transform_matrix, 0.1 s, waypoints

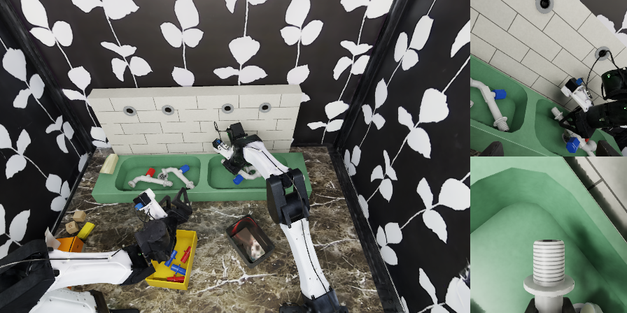R 534 -71 74, 37 23 -90, 76 -63 15, 18. L 301 106 217, 100 -7 -4, -3 -79 61, 70. Camera -143 -71 889, 67 -1 -74, -1 -100 0
right matrix: 0.537 0.759 0.368 0.534 0.738 -0.634 0.231 -0.071 0.409 0.147 -0.900 0.074; gripper: 0.018
left matrix: 0.074 -0.026 0.997 0.301 0.610 -0.790 -0.066 0.106 0.789 0.613 -0.042 0.217; gripper: 0.070

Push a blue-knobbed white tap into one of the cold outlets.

right matrix: 0.633 0.691 0.348 0.524 0.620 -0.723 0.305 -0.061 0.462 0.023 -0.886 0.128; gripper: 0.000
left matrix: 0.075 -0.028 0.997 0.301 0.609 -0.790 -0.068 0.106 0.789 0.612 -0.042 0.216
